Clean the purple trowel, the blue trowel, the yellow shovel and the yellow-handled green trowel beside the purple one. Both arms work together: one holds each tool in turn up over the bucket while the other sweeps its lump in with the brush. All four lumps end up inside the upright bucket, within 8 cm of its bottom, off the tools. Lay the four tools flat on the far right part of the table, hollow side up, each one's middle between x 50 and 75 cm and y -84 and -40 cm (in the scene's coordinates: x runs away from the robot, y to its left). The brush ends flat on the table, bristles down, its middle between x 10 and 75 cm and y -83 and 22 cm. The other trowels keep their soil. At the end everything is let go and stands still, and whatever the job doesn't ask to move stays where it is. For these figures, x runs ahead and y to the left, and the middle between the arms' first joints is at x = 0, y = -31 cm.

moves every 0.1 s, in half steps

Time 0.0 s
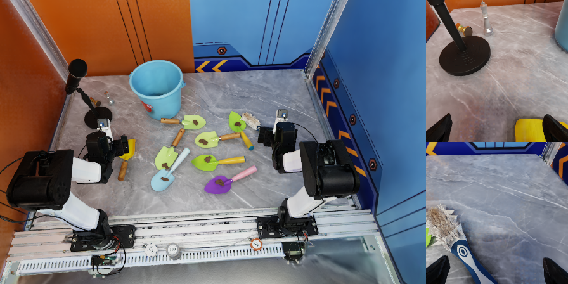C558 R562706396508548588600499492092 L400708387481549585598511516092

R498470502496496498460
R498440502492492496460
R494428506489484491465
R491432509483476489486
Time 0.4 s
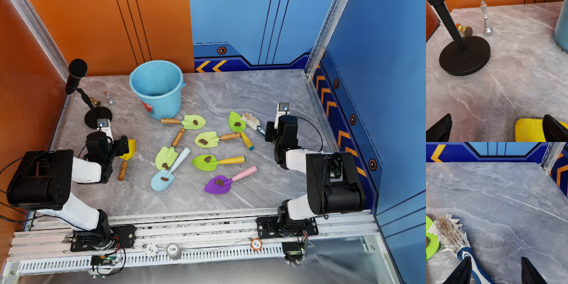C558 R562696398506548588600497495044 L400708387481549585598511516092

R490478501469470486492
R487508491459464483500
R483514487459460483500
R481512489461456486500
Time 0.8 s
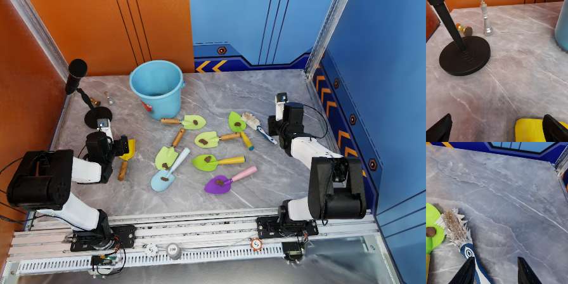C558 R561693399498560580599490510040 L400708387481549585598511516092

R479514489463454490500
R479518487462452492500
R477522485464450494500
R475520484466448496500
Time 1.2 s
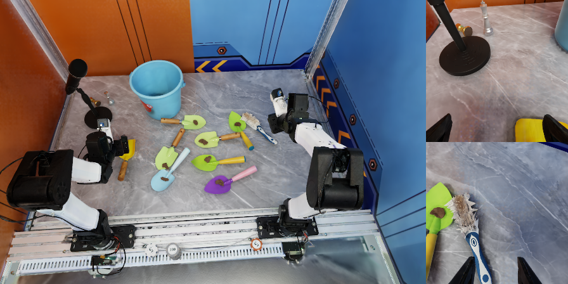C558 R559694399486573567594488532040 L400708387481549585598511516092

R473524482468448500500
R473526480470448504500
R477522481478460505500
R481518481484468507500
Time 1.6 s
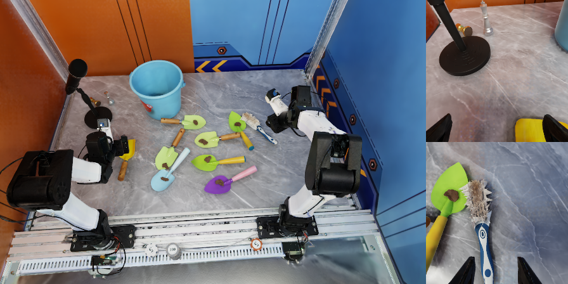C558 R557698398474581553586494551040 L400708387481549585598511516092

R481514483488472507500
R485512489490474507500
R486512493492476508500
R486512493492478508500
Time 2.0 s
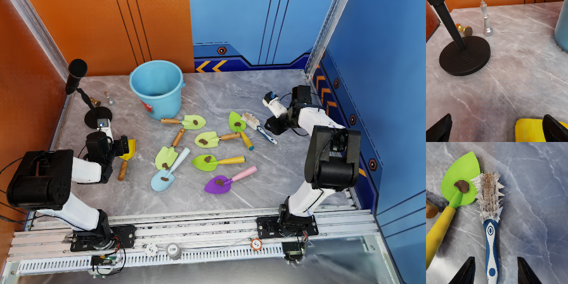C558 R556701397468583546580498560040 L400708387481549585598511516092

R486508493492482508500
R488500495496486508500
R490496495498490508500
R492494496498494506500
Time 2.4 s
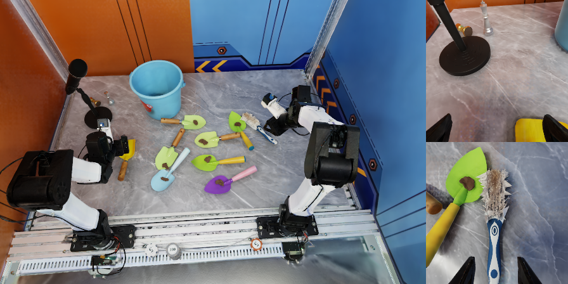C558 R555703397465583543577500564040 L400708387481549585598511516092

R494494498498494506500
R494494498498496506500
R496496498498496506500
R496498496
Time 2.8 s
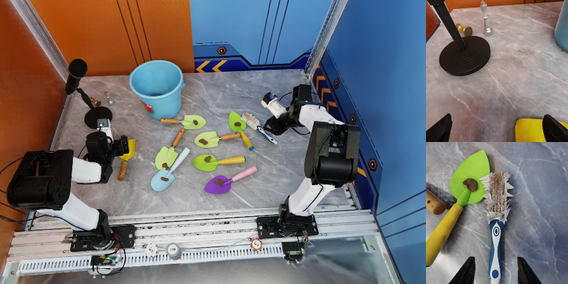C558 R555702397463583542576502565040 L400708387481549585598511516092

hold
hold
hold
hold
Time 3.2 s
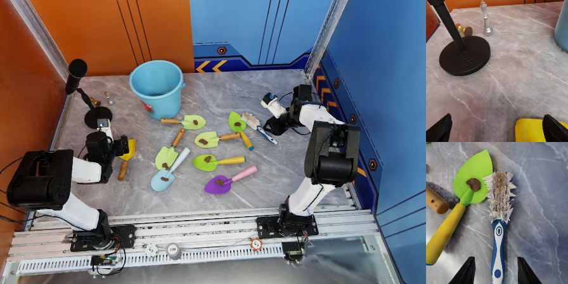C558 R555702396461583541575503566040 L400708387481549585598511516092

hold
R493528510502502498500
R489548517
R487560519502504498500
R483562513
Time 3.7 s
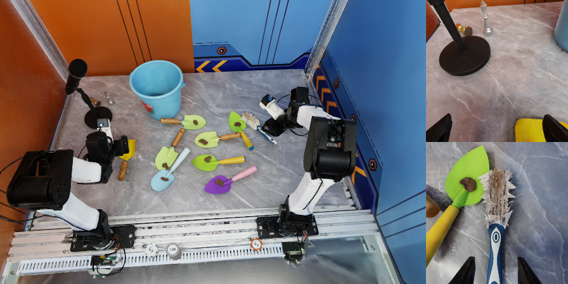C558 R554708398461583541575503566040 L400708387481549585598511516092

R485550513
R489540515502506498500
R493536514502506496500
R496528506500506496500
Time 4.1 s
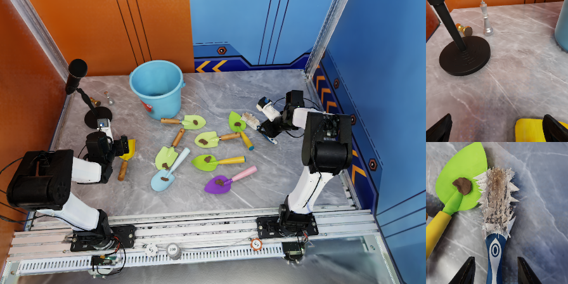C558 R552713401461582542576503565040 L400708387481549585598511516092

R496526502500506496500
R496526502500506496500
R496530500498504496500
R494532500496504496500
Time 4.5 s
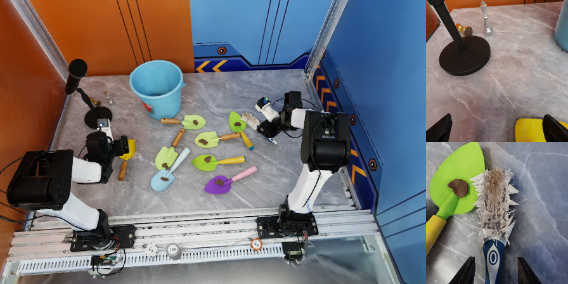C558 R551715402461582542576503565040 L400708387481549585598511516092

R494532500496504496500
R496524498498504496500
R498518498500504496500
R500512496500504496500
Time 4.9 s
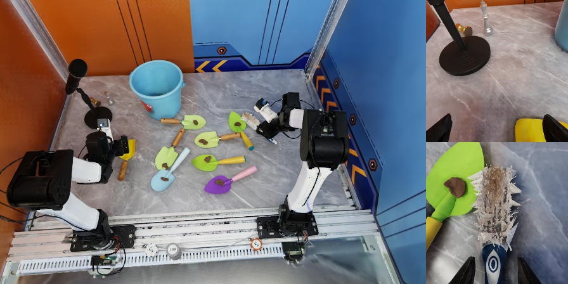C558 R550716403461582542576503565040 L400708387481549585598511516092

R500514494498504496500
R500514492498504496500
R498514492498504496500
R498512492
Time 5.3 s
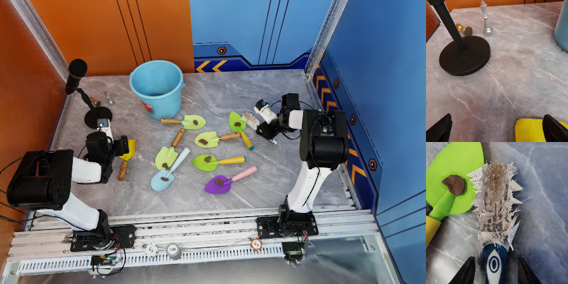C558 R550718402462582542576502565040 L400708387481549585598511516092

R500506498
hold
hold
hold
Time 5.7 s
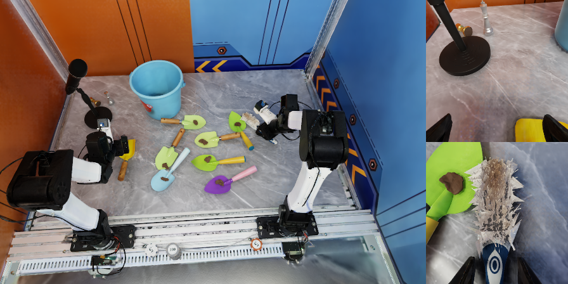C558 R550718402463583542577502564040 L400708387481549585598511516092

hold
hold
R500500498498500500460 L500500500500500500460
R500500498500500500460 L500500500500500500460
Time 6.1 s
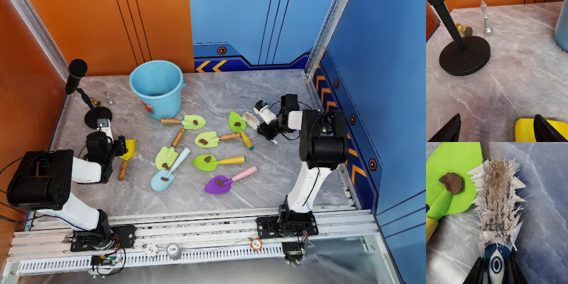C558 R550718402463583543577501564022 L400708387481549585598511516064

R500500498498500500478 L500500500500500500472
R500500498498500500478 L500500500500500500493
R498500498498500500478
hold
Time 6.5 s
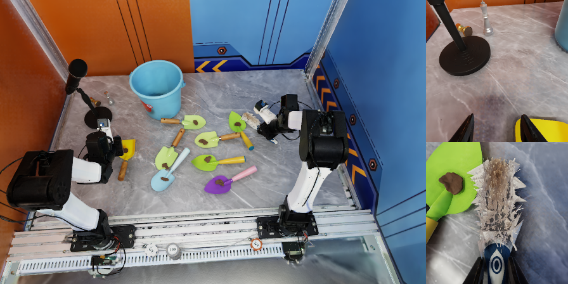C558 R550718402463583543577502564022 L400708387481549585598511516047

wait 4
R500470496 L507466482500500496500
R502438494 L514432463502500494500
R492412494498502508490 L535418458505500482500
R484392501499502514490 L550436461504500472500
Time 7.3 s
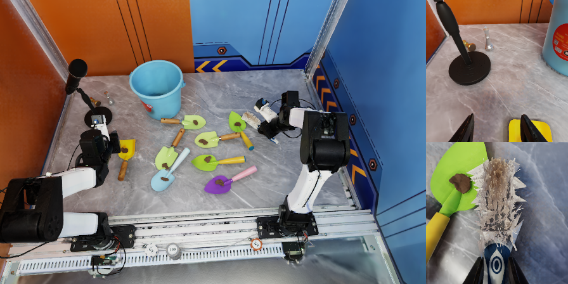C558 R550713400463584539578505563022 L403694383484543589599506516047

R466390506497506524490 L568486466494500462500
R448400503492506534490 L576504475493498453500
R430414494483506545490 L579494483499496448500
R420420493481508551490 L579480491505492446500
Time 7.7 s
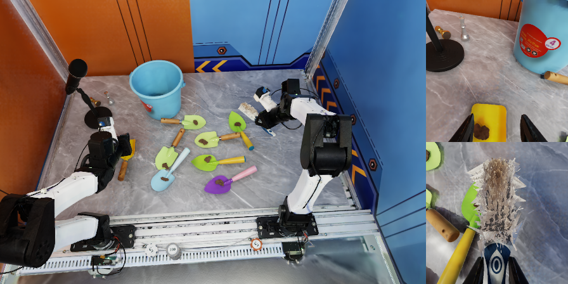C558 R544701401455582536579518559022 L417694379497548588598485511047

R416422495481510555490 L576470495509490444500
R414428499481512557490 L576466499513488443500
R414432501480512559490 L576460501516488441500
R414434505480512559490 L576452505518486441500
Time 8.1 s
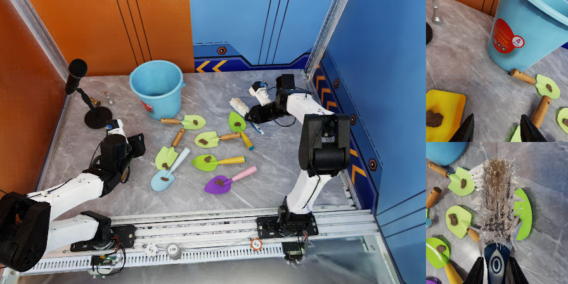C558 R533694400439574530576543549022 L431693377509545589591460511047

R413434509480512559490 L576452507518486439500
R413434513482512559490 L576454509516486439500
R415436517484512561490 L575450511518486439500
R415438517484512561490 L577444513520486439500
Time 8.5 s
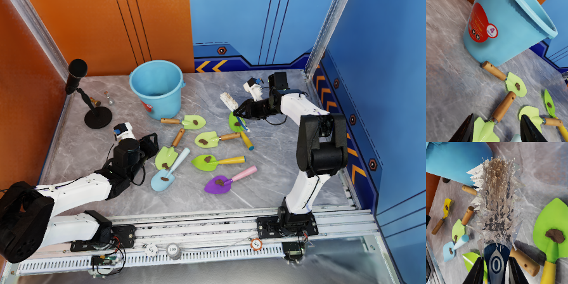C558 R520688400425561527566566536022 L445691375519539590578438511047

R417444511482510561490 L579438515522488437500
R417446509482510559490 L579434515522488435500
R419442511484510559490 L579432515522488433500
R421436513486510559490 L581430515522488433500
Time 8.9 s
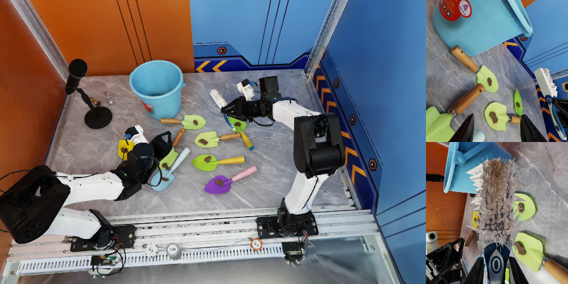C558 R508684400414545526550584520022 L459688375527529592560420508047

R423430513486510559490 L581430513520488433500
R423426515488510559490 L579430511520488431500
R425424513488510559490 L579432511520488431500
R427422514490510560490 L578436509518488431500
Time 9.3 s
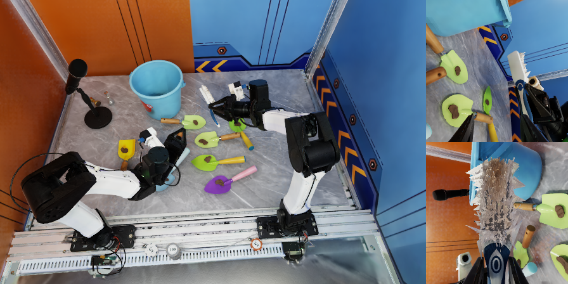C558 R496680400408526528529596505022 L474683375531515594536407503047

R453430513497508546490 L572438508518490435500
R479440515506508530490 L560440508516490441500
R499450514513506519490 L548446507513490449500
R503464510515506513490 L526458506510492463500
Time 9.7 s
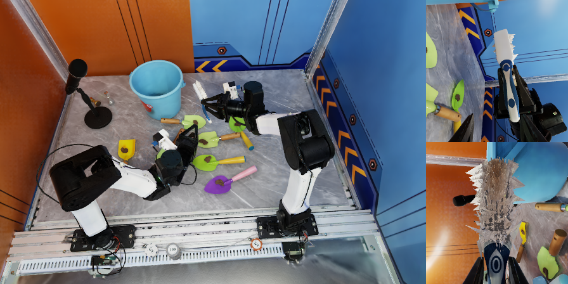C558 R490675401405515529515599499022 L485678375532502595512401498047

R506474508515504509490 L522466505508494468500
R506478506516504505490 L520474505508494472500
R506480506514502505490 L526476504505496476500
R504484506512502503490 L524480501505498478500
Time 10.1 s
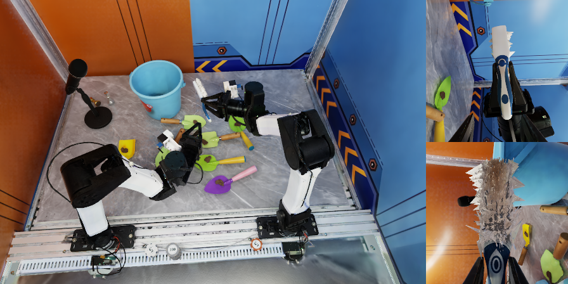C558 R490673401405511530513599502022 L489676376530497595501400496047

R504488504508500502490 L520480501505498480500
R504496502 L518484503505496482500
R504500502 L520486503503496484500
L520484501503498484500
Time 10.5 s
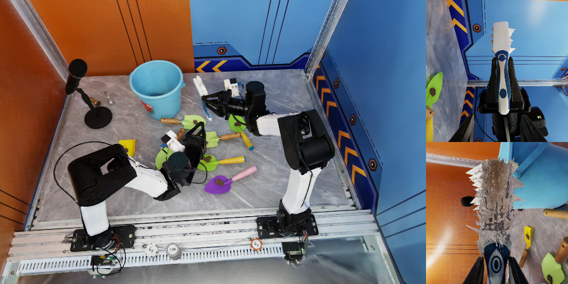C558 R491671401405509531512599505022 L492674375530493595495400494047

R500504500 L514486503503498486500
R500504500 L508492502503498490500
R500504500 L504496502502498494500
R500504500 L504494502
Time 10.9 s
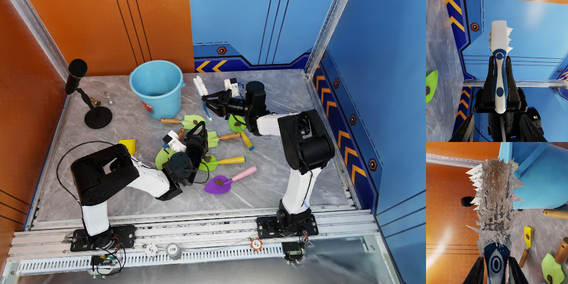C558 R491671401405509531512599505022 L492673376529491595491401494047

R500504500 L504494502
L506496502
L504496502
hold
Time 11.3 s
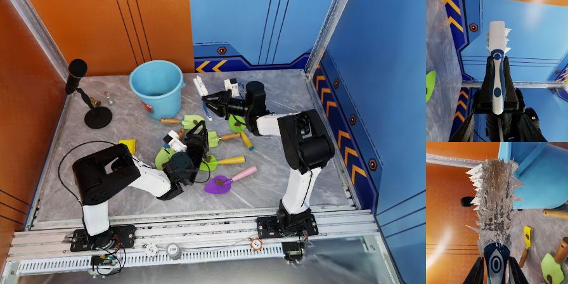C558 R491671402405510531512599505022 L493673376528490596490401493047

hold
hold
hold
hold
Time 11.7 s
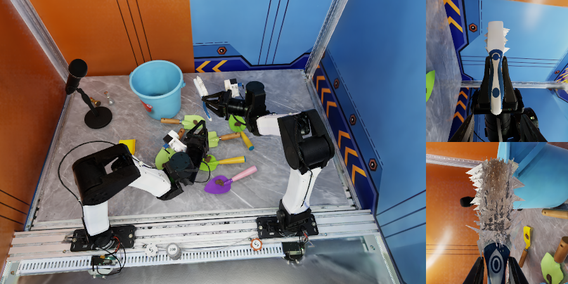C558 R491672402405510531512599505022 L493673376528490596490401493047

hold
hold
L507498520500500498500
L512496537500502496500
L515498543
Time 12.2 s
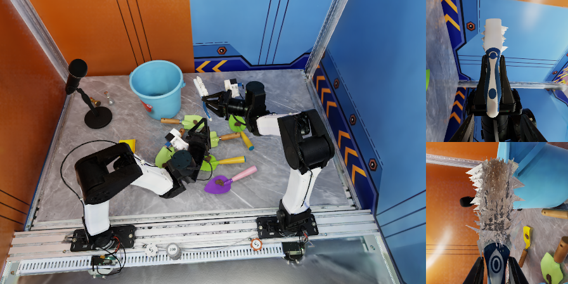C558 R491672402405510531512599505022 L494671378527488595487401492047

L511504543
L508510529
L511510523498506504500
L511510521498506504500
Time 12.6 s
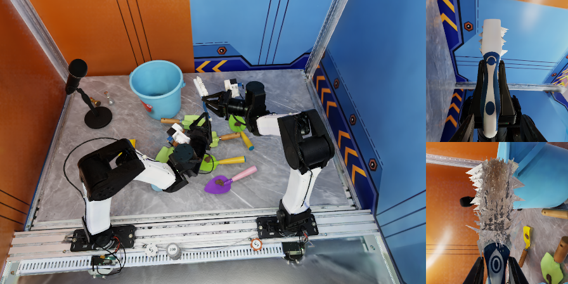C558 R491672401405510531512599505022 L495670383527488595486401491047

L509508523
L509508523
L509508521
L509510523
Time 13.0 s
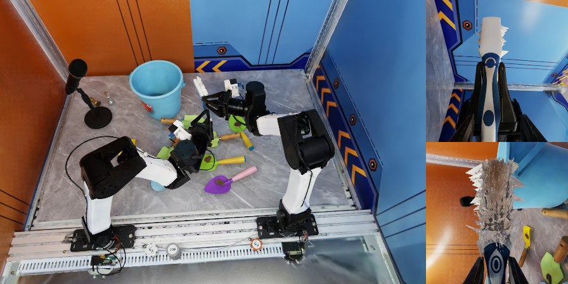C558 R491672401405510531512599505022 L496670386528487595485401491047

L507512518
L503512514
L502512508
L502510506
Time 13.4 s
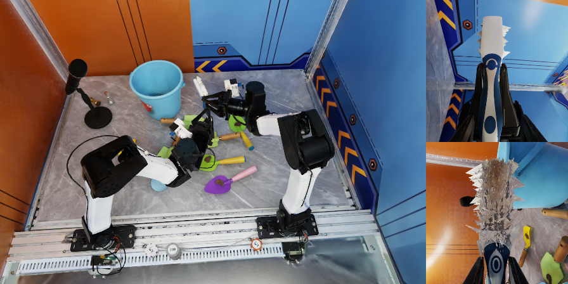C558 R491672401405510531512599505022 L497670387528488595486401491047

L502510506
L500510506
L500508506
L500506504
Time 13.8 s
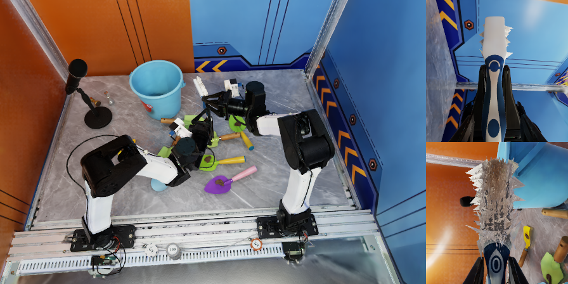C558 R491672401405510531512599505022 L497671388529489595487401492047

L502504500
hold
hold
hold
hold
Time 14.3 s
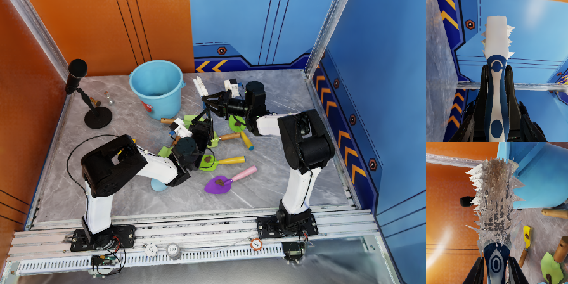C558 R491672401405510531512599505022 L497672388530489595488401493047

L500498500500500498460
L500498500500500498460
L500498500500500498474
L500496500500500498479
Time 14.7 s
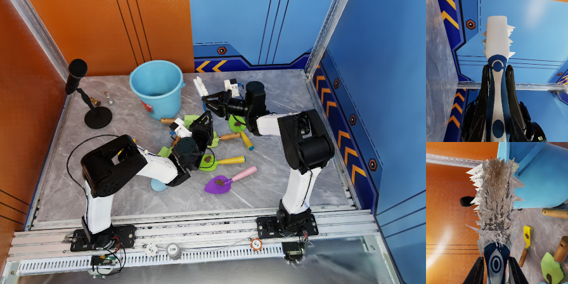C558 R491672401405510531512599505022 L497672388530490595488401493022

L500496500500500498479
L500496500500500498479
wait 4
R500500500502502500515
R500500500502502500515
R500500500502502500513
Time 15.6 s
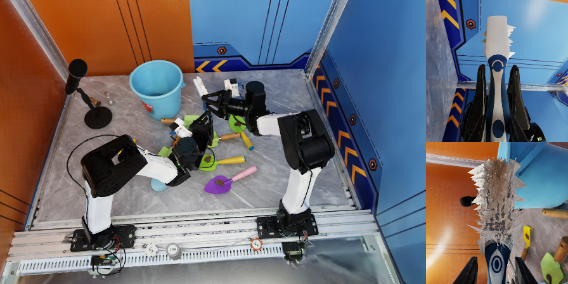C558 R491672401405510531512599505035 L497672388530490595487401493022

hold
hold
hold
R516500495
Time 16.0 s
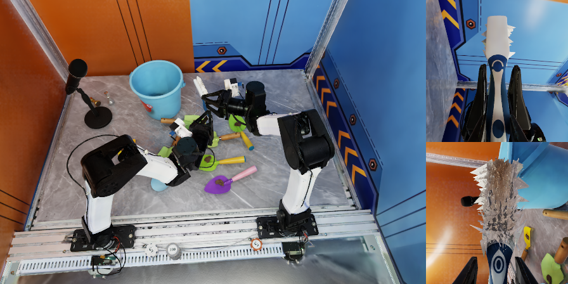C558 R491671402405509531512599506035 L497672388530490595486401494022

R533500492
R547498489 L478476501501500516490
R555494487 L460454502502500532490
R539484482 L456450501502500532490
